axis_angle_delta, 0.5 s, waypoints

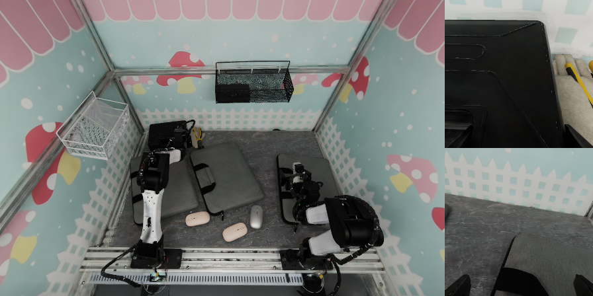R 362 -298 119, 98 6 -17, 9 -99 14, 92. L 625 289 55, 85 19 -50, 21 -98 -2, 73. Camera -124 34 883, 63 1 -77, 1 -100 0

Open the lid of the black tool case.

left position: -7.0 2.9 0.0; rotation: -0.08 0.14 -0.99 12.6; gripper: 4.6
